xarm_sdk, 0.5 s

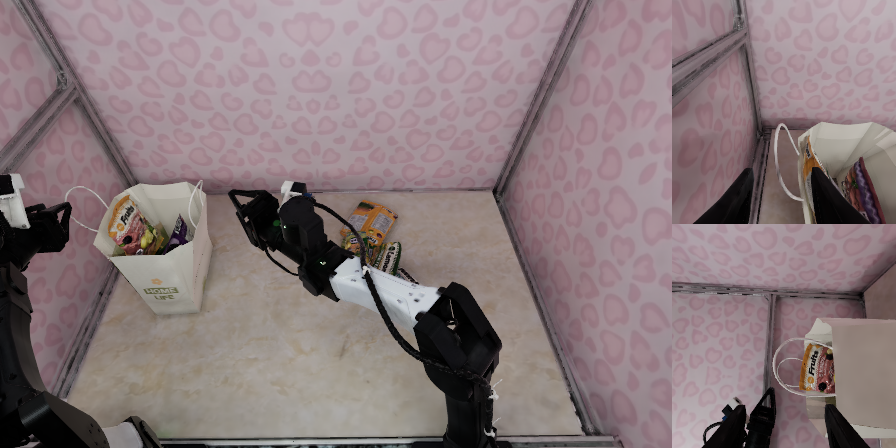R 399 133 330, 63 77 1, 4 -2 -100, 56. L 364 471 362, 97 3 -23, 4 -100 1, 45. Camera -116 -66 880, 64 1 -77, -1 -100 -1
right.set_servo_cartesian([399.3, 133.2, 330.1, -89.7, -2.6, -39.2])
right.set_gripper_position(516)
left.set_servo_cartesian([364.1, 471.2, 361.6, 177.3, -76.5, 4.8])
left.set_gripper_position(414)

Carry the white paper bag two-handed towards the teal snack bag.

right.set_servo_cartesian([396.9, 153.8, 340.9, -87.9, 0.2, -37.2])
right.set_gripper_position(515)
left.set_servo_cartesian([364.1, 471.2, 361.6, 177.0, -76.5, 5.1])
left.set_gripper_position(416)
